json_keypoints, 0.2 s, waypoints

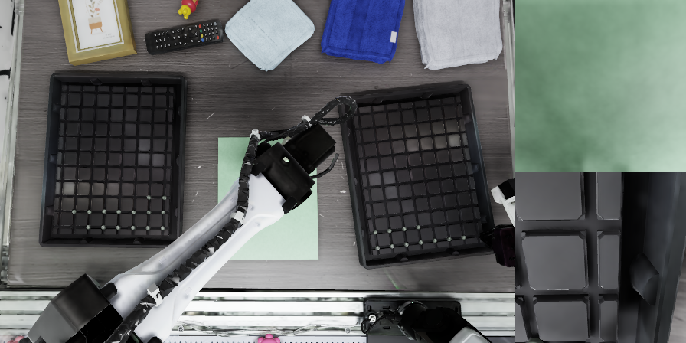R 170 -452 45, 0 -1 -100, 11 -99 1, 7. L 274 -4 22, -2 1 -100, -49 -87 0, 19. Camera 259 27 609, 7 -1 -100, 1 -100 1
{"right": {"points": [170.1, -451.2, 165.0, 168.1, -438.9, 44.9, 171.0, -465.5, 45.1]}, "left": {"points": [276.2, -5.1, 142.2, 264.4, -20.9, 22.2, 283.9, 13.4, 22.2]}}

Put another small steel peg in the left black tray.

{"right": {"points": [169.2, -450.8, 153.9, 166.7, -440.6, 33.9, 169.0, -460.4, 33.9]}, "left": {"points": [277.4, -6.4, 138.0, 266.2, -22.7, 18.0, 285.9, 12.4, 18.1]}}
